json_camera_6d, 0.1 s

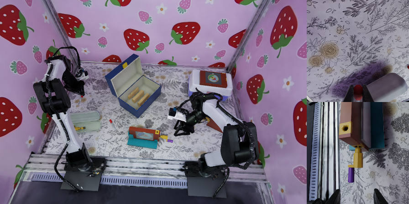R 117 148 849, -63 60 49, 11 -56 82, 44. L -426 -49 994, 20 59 78, 93 15 -35, 11. Camera 911, 1 -56 -83
{"right": {"position": [0.117, 0.148, 0.849], "rotation": [-0.765, -0.573, -0.292, 0.107, -0.561, 0.821], "gripper": 0.044}, "left": {"position": [-0.426, -0.049, 0.994], "rotation": [0.321, -0.793, 0.518, 0.926, 0.148, -0.348], "gripper": 0.011}}

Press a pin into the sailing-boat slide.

{"right": {"position": [0.119, 0.161, 0.849], "rotation": [-0.660, -0.690, -0.297, 0.060, -0.443, 0.895], "gripper": 0.044}, "left": {"position": [-0.395, -0.051, 0.957], "rotation": [0.409, -0.826, 0.388, 0.853, 0.195, -0.484], "gripper": 0.000}}
